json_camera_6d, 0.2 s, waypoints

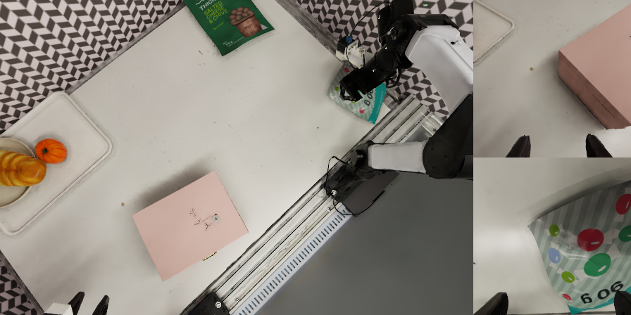R 327 -193 718, -5 17 98, 80 -58 14, 80. L -284 282 511, 10 -65 76, 99 13 -2, 43. Camera 752, 1 -19 -98
{"right": {"position": [0.327, -0.193, 0.718], "rotation": [-0.593, -0.798, 0.109, 0.804, -0.578, 0.140], "gripper": 0.080}, "left": {"position": [-0.284, 0.282, 0.511], "rotation": [0.086, -0.751, -0.655, 0.991, 0.131, -0.020], "gripper": 0.043}}

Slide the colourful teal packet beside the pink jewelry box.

{"right": {"position": [0.341, -0.203, 0.725], "rotation": [-0.573, -0.806, 0.148, 0.820, -0.559, 0.127], "gripper": 0.080}, "left": {"position": [-0.284, 0.282, 0.511], "rotation": [0.085, -0.751, -0.655, 0.991, 0.129, -0.020], "gripper": 0.044}}
